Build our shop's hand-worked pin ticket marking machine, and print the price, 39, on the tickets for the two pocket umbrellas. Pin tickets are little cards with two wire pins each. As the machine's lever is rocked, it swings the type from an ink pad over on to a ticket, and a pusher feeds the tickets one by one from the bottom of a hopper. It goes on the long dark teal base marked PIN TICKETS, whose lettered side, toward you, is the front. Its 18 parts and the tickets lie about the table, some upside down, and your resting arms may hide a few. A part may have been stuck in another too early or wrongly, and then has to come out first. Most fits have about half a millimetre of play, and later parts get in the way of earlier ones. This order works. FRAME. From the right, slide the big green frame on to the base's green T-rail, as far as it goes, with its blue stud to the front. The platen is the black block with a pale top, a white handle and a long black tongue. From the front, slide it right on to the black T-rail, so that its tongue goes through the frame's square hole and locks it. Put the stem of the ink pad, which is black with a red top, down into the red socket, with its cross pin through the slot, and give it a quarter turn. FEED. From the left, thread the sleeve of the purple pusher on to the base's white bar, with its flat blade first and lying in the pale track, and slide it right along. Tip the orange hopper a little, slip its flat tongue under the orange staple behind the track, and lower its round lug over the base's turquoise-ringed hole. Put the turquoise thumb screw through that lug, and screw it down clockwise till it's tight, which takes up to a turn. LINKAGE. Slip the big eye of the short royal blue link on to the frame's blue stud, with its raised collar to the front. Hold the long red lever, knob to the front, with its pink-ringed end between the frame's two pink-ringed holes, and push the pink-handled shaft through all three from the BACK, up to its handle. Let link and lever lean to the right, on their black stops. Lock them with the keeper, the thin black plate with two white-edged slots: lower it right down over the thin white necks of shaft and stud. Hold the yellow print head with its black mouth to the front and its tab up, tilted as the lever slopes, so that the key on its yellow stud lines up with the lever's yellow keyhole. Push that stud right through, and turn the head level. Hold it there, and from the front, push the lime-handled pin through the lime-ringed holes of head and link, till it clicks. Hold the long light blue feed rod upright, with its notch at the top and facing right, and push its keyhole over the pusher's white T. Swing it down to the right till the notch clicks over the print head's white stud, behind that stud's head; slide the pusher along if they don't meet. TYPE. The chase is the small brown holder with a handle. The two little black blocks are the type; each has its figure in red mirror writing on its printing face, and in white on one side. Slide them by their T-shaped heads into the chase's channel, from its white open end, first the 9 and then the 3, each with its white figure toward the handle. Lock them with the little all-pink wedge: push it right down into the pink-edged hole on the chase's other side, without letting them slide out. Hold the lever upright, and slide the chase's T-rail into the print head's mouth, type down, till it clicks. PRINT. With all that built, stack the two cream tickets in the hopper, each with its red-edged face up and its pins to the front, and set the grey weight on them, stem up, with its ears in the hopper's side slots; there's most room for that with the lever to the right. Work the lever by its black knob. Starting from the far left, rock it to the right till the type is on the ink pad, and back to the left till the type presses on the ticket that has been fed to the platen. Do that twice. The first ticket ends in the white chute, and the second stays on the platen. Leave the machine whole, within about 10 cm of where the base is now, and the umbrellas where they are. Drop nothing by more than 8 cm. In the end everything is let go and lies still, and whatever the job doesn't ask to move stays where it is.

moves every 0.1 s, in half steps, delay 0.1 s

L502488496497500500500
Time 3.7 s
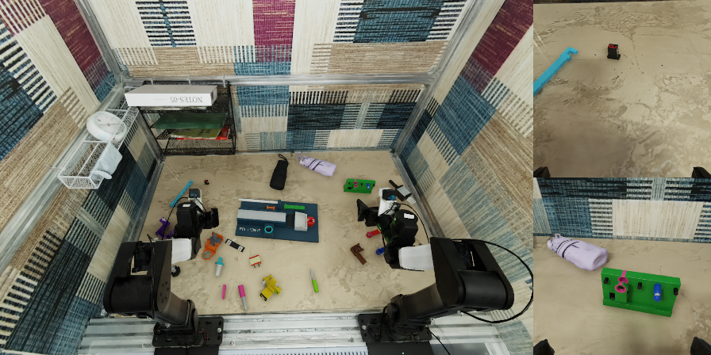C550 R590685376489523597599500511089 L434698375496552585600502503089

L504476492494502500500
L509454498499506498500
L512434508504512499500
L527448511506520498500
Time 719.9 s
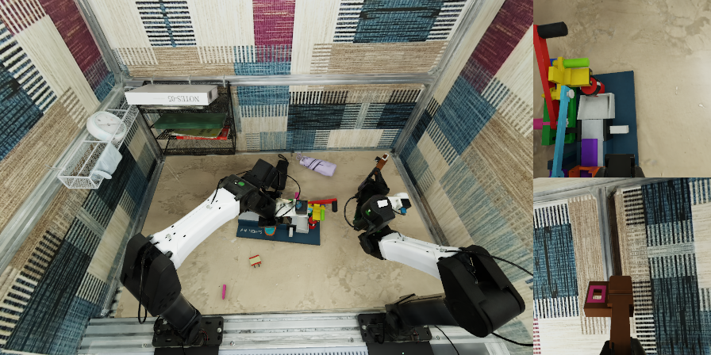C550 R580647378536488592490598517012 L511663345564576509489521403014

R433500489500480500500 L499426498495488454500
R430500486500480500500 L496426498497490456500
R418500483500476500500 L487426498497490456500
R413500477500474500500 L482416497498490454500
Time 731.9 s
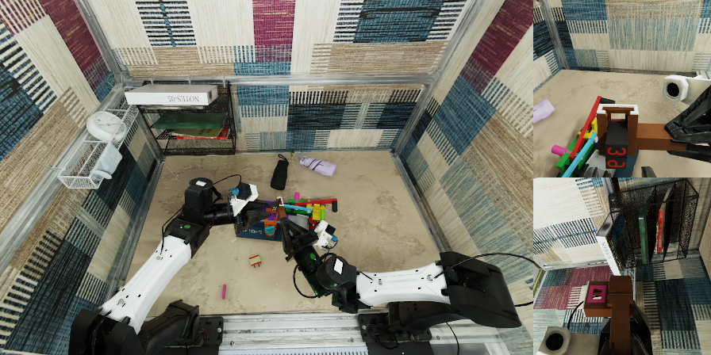C550 R507646334452487586479598503012 L496644341596518522522504403026

R502510499 L477480488506502500500
R502508499 L481480487507502499500
R502506499 L484480490507502499500
L484478493507500499500
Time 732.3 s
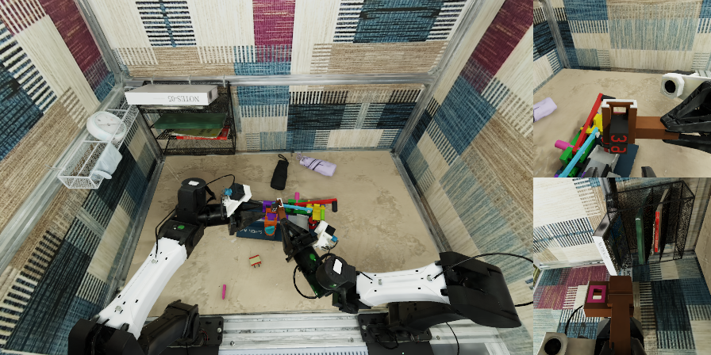C550 R507647334451488587481598503012 L492643340596518523523504403026

L482478494507500499500
L485476494507500499500
L490478495507502499500
L496480493507502499500
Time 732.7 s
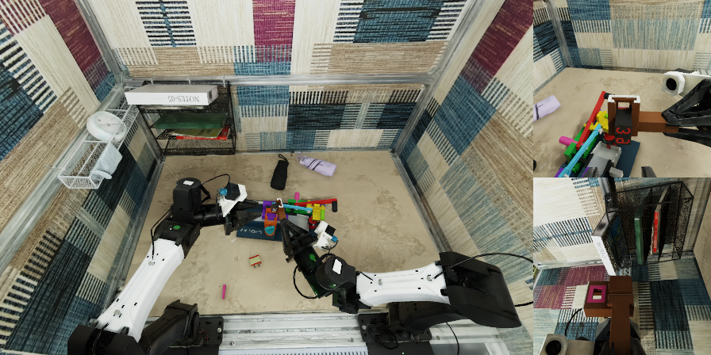C550 R507647334451488587481598503012 L490643340595518524524504403026

L499482493507502499500
L499482496507502499500
L499482496507502499500
L499484496507502499500
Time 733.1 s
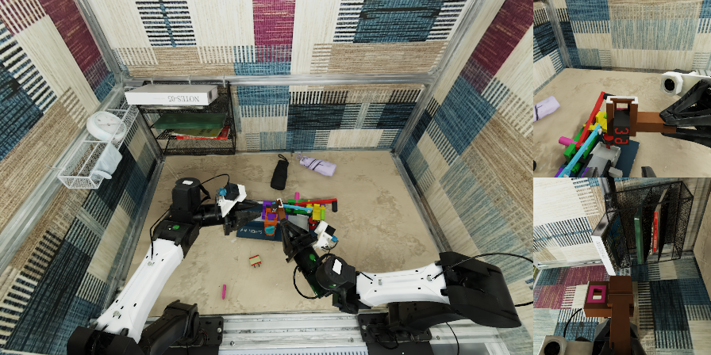C550 R507647334451488586481598503012 L490642340596518523523505403026

L499488498
L499496498
hold
hold
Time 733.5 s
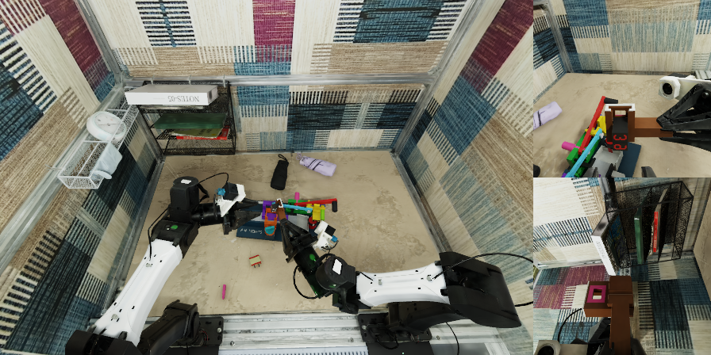C550 R507647334451488586481598503012 L490640339596517523522508403026

hold
L501504504488496502500
L500508506475492505500
L501504510464488507500
L503508516454484510500
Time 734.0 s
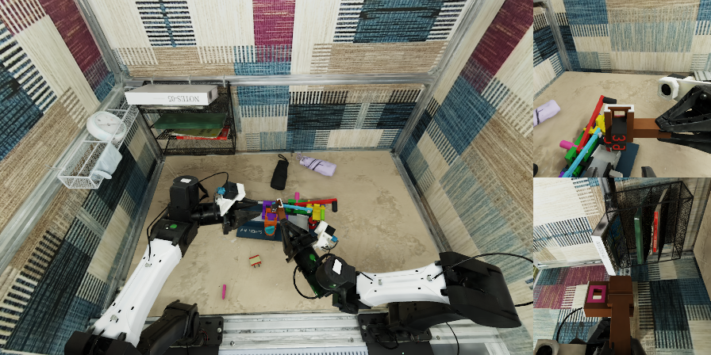C550 R507647334451488586481598503012 L489639339595519523523503403026

L503514516446480514500
L502518514443478517500
L501522507440478519500
L501524504439476520500
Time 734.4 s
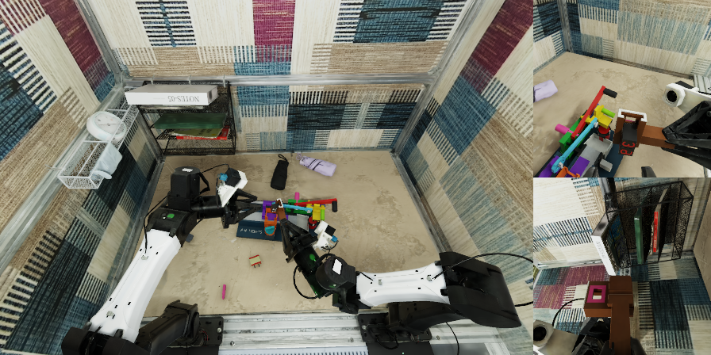C550 R507647334451488586481598503012 L489636342592529526531485406026

L497528500439476520505
L495530494438474523505
L490530488440474525500
L489528483441474526500
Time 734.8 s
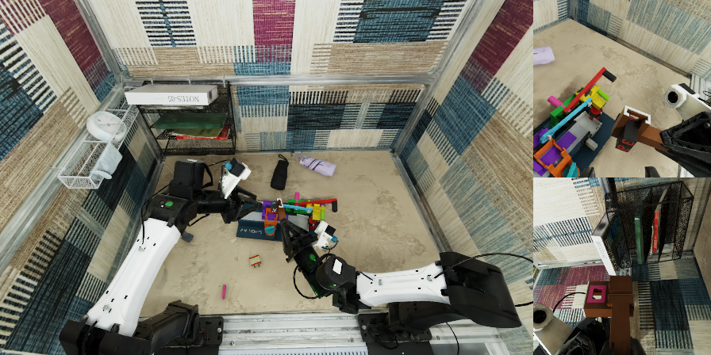C550 R507647334451488586481598503012 L489635342587543526542466416031

L485528479441474526500
L482528476441474529500
L481530474444474529500
L478532471445476531500
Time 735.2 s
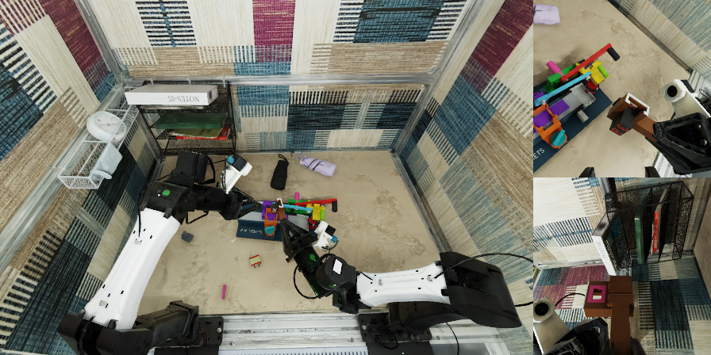C550 R507647334451488586481598503012 L488634340579557523554454430031

L477544473449474533500
L475554474450474534500
L476576478452474536500
L475588482454474536500
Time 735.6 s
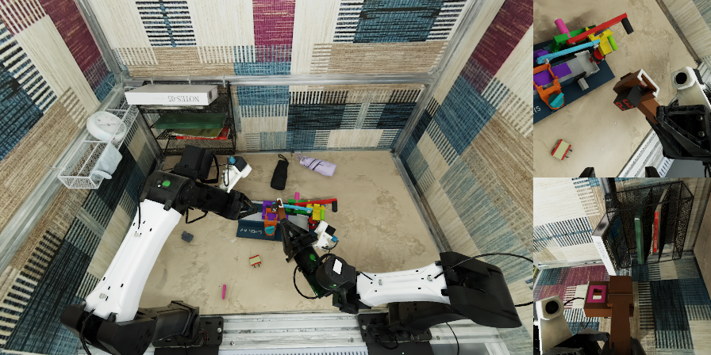C550 R507647334451488586481598503012 L485638336569570518567448446031

R490500501505492496500 L474602485457476536500
R482502500509486492500 L474614485460478536500
R479502500509484489500 L477608485465480533500
R474504504514480486500 L476606484467482533500
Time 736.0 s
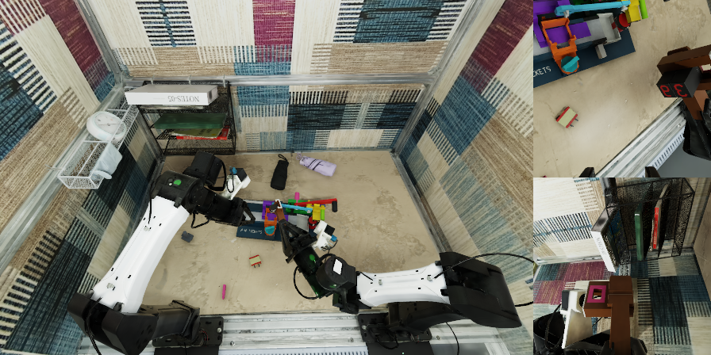C550 R506647333447488584483598504012 L482651334557581510578450462031

R471506509517478483500 L475604482469482531500
R469508510517478480500 L475600482472484532500
R465514508519474479500 L472602479473484533500
R462518508520472478500 L471602478476484533500
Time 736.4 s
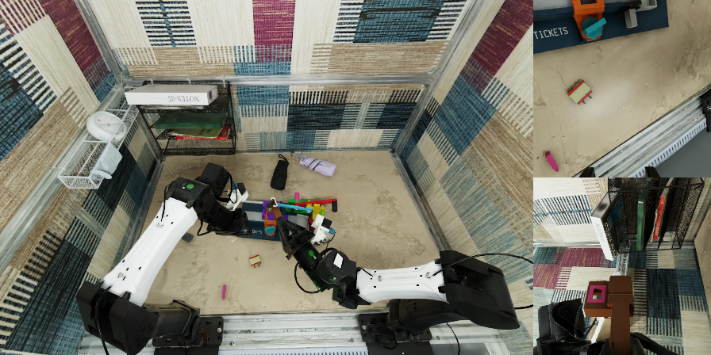C550 R503647335440486579490599510012 L479663331547588502586455474031

R464518507520472478500 L471598475477484532500
R467520504520470478500 L465596472477484535500
R467518502522468479500 L462594467478484537500
R470518502522470479500 L460592465478486537500
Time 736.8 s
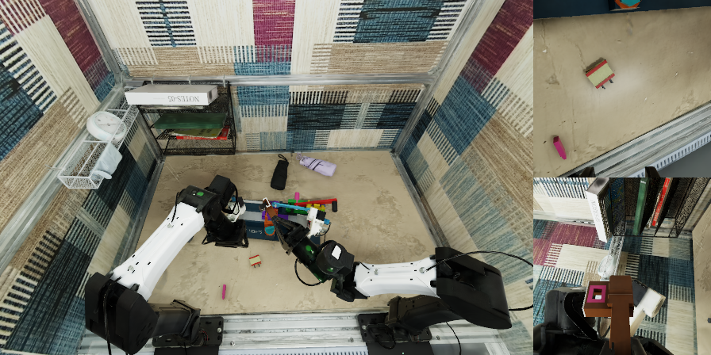C550 R500649337430486570498598518012 L475676326535593495592464483031

R473520499522470479500 L455592459477486538500
R473520496522468479500 L453590456478486539500
R478520495523468481500 L452586452480488538500
R481526496524466479500 L448584447480490541500
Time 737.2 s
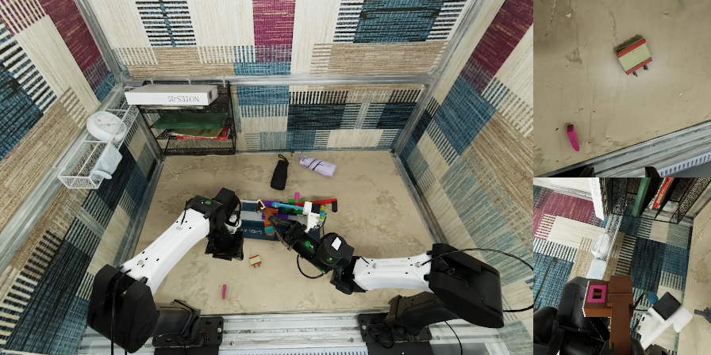C550 R498652338420488559506596527012 L470688321523597487597476491031

R482528494526464478500 L445580444480490541500
R486522493523470483500 L453566453483492535500
R489522491524466485500 L453556453486492533500
R492526488528462484500 L454550455487494532500
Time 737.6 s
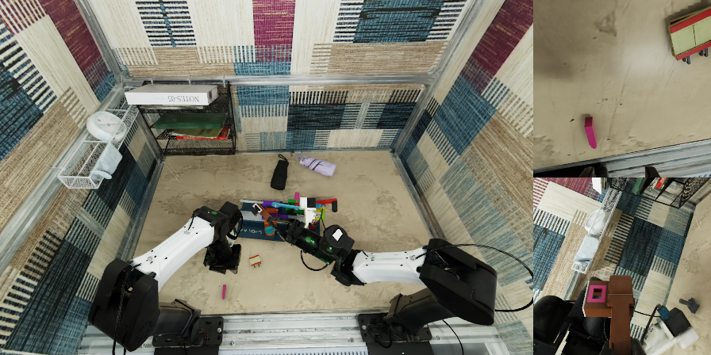C550 R497655339412491547511592537012 L465696315512597481599487496031

R498530486530456483500 L455544457488496529500
R506532485533454483500 L462536461488498526500
R512530477534452484500 L470524473491498521500
R516530473535450486500 L475518477491498518500
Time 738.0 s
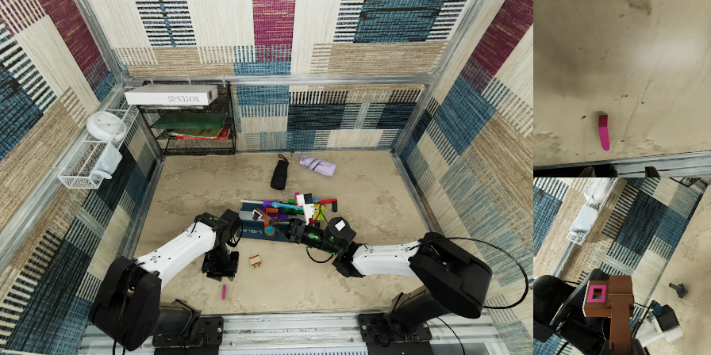C550 R499660339405495530511586549012 L462700311506597478600493498031

R524532469534448487500 L476516478493500516500
R529532470533450490500 L476516478492500515500
R521524475525462495500 L478516477492500515500
R519520476520466496500 L478514477492500515500
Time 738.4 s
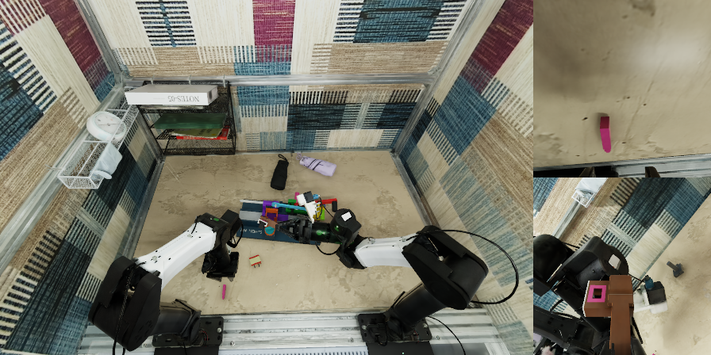C550 R504665338401499510505579562012 L462701311505597478600494498031

R520516480519472497500 L480512480493500514500
R524516485516474497500 L486506486495500510500
R518516493512482498500 L491502492495500507500
R515516496509484498500 L494500492
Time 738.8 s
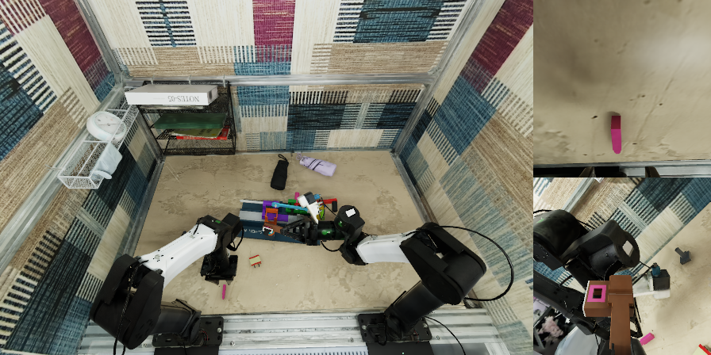C550 R507666336400500498499574567012 L460703309500597476600499498031

R513516497507486499500 L498498494
R516516500507486499500 L500498497
R514514501507490499500
R514512504506492500500
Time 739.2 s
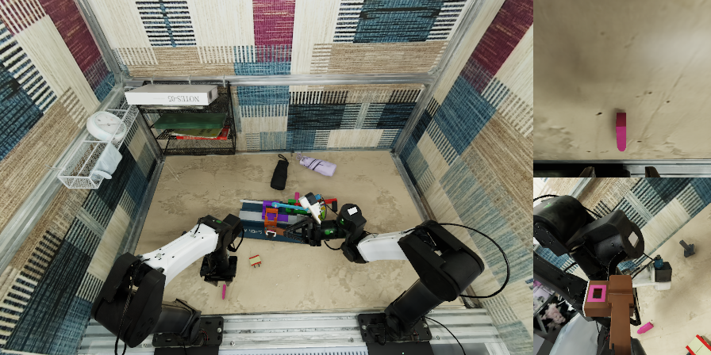C550 R509668335400500493495572569012 L459703308499597474600501498031

R513510502506492500500
R508510504503494500500
R507510505
R502510506
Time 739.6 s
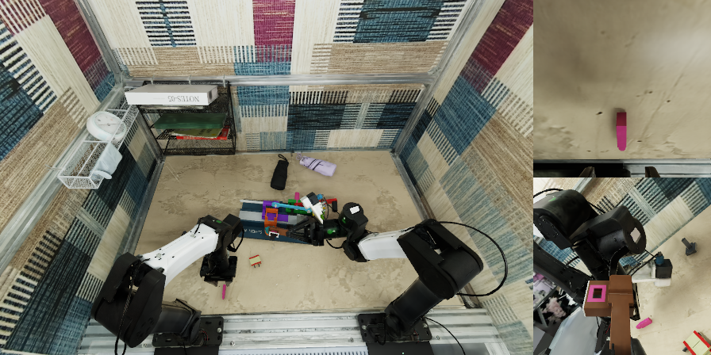C550 R511667334401500490493570571012 L459703308499597474600501498031

R502510506
R502510509
R502510509
R501508507
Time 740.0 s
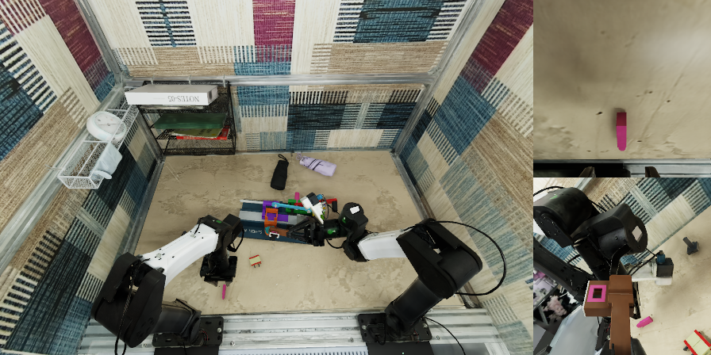C550 R511669334401500489493571570012 L459703308499597474600501498031

R501502504
R500496503
R500496503
R500496503
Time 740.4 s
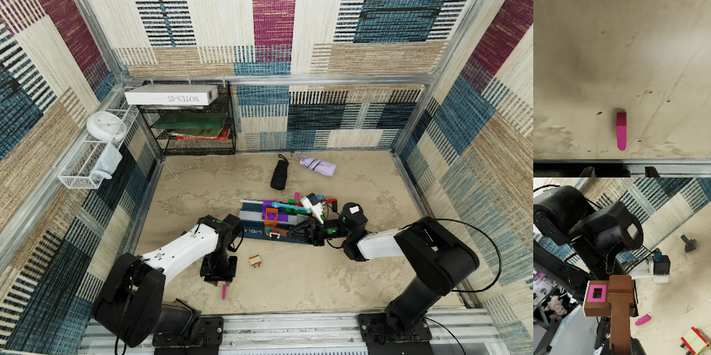C550 R511669334401500489493571570012 L459703308499597474600501498031

R500498503
R498498501
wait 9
L503512500502500499500
L505526503503500497500
L506538500
L503544495
L502536493
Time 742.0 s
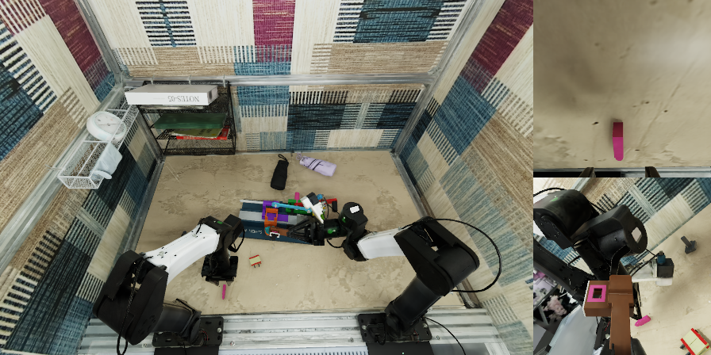C550 R511669335401500489492570571012 L460706309499597475600500498031

L500530494
L500528494
L498528491
L499528490497498500500
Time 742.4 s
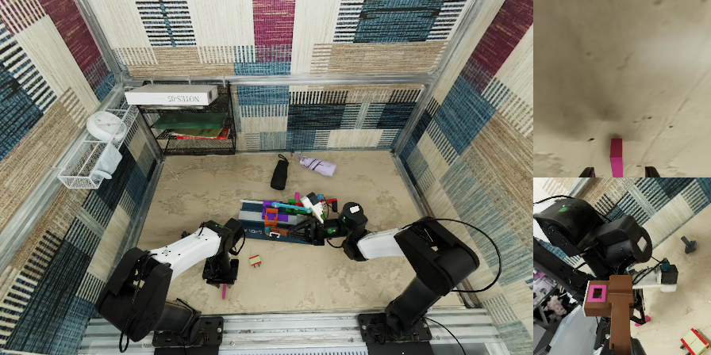C550 R511669335401500489492570571012 L460709308499597476600500497031

L499526490
L498526488
L497520487
L498516488
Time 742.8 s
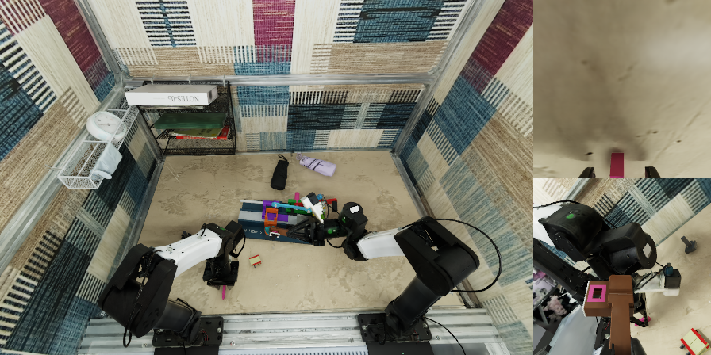C550 R511669335401500489492570571012 L460712308499597475600500497031

L501510492
L499508493
L499508490
L499508490497498500495
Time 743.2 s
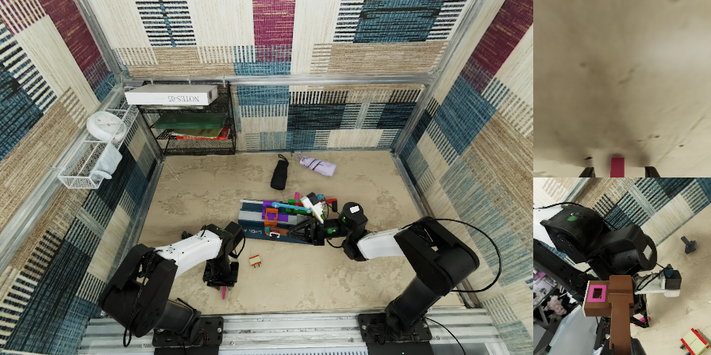C550 R511669335401500489492570571012 L460713308499597475600500497031

L499506493497498500495
L502504496497498500490
L500502497498498501490
L500502497498498501490
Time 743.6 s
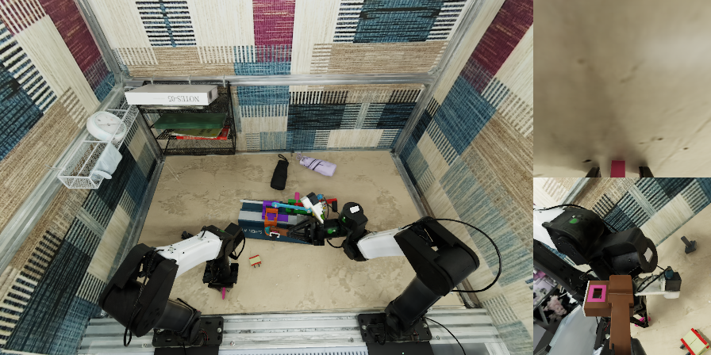C550 R511669335401500489492570571012 L460713307499597474600500498019

L499500498500500500491
L499500498500500500494
hold
hold
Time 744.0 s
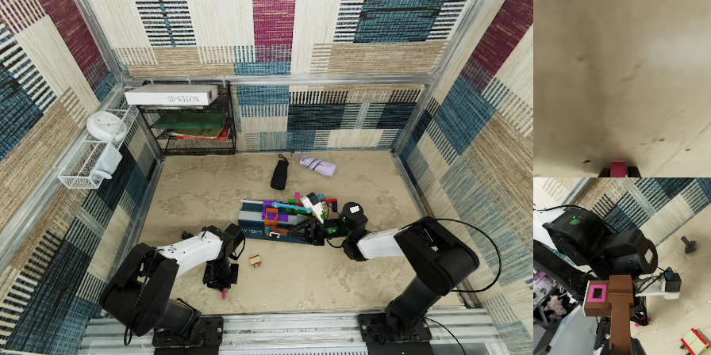C550 R511669335401500489492570571012 L460714306499597474600500498009

hold
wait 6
L500500500500500500495
L500500500500500500495
L500500500500500500495
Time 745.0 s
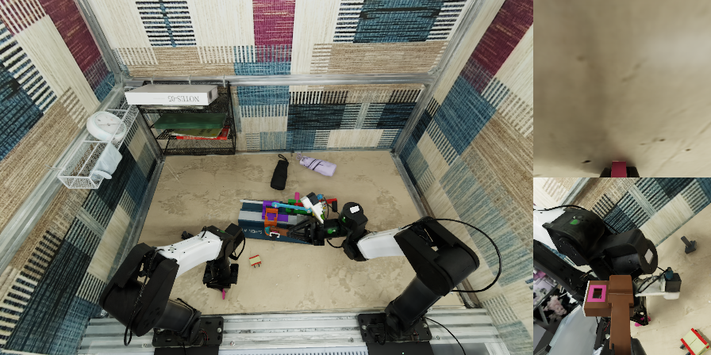C550 R511669335401500489492570571012 L460714306499597474600500498008

L500500500500500500495
L500500500500500500495
L500500500500500500505
hold
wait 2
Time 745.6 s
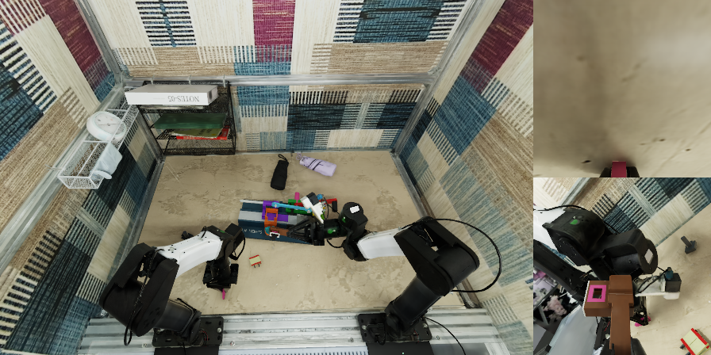C550 R511669335401500489492570571012 L460714306499597474600500498008

L500478497499500498500
L500458494496502498500
L511446501499504490500
L523440512501508483500
L535440520504512473500
L542438525504516468500
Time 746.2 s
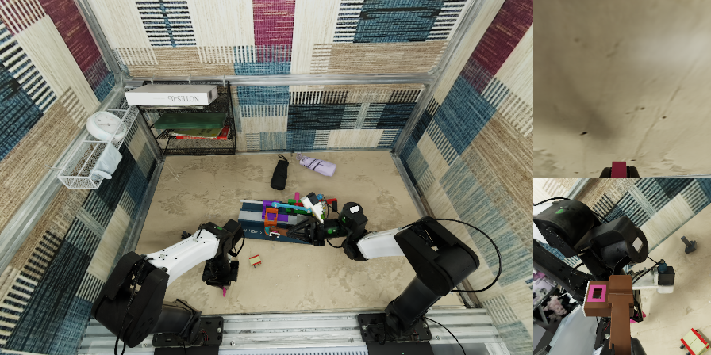C550 R511669335401500489492570571012 L462706308505597476600494496008

L548428532509518461500
L552418537514520454500
L552410537517522452500
L552404534520524452500
